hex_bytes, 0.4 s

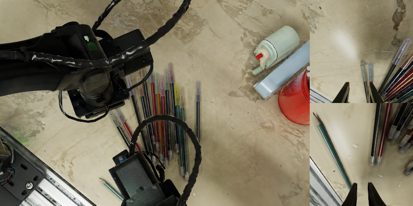R -1 713 -33, -5 100 8, 84 0 54, 19. L -101 701 160, 0 100 -9, 92 3 39, 29. Camera 756, 0 97 23, 100 0 0

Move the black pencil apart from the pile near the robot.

7F78298CE8007ED80CCA87C58128CF8008037F6AB8
